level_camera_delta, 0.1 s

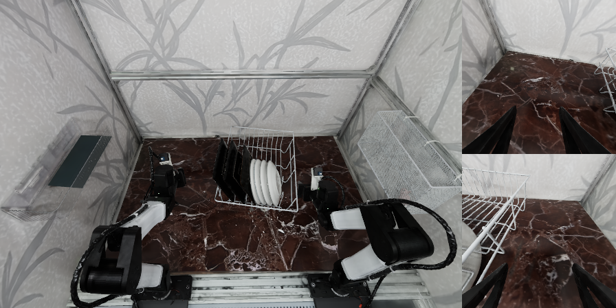R 349 796 498, 6 45 89, 100 -9 -2, 94. L -248 724 513, -12 46 88, 98 -7 17, 62. Camera 876, 0 77 64, 100 0 0

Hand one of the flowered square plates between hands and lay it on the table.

L559468493474524474474
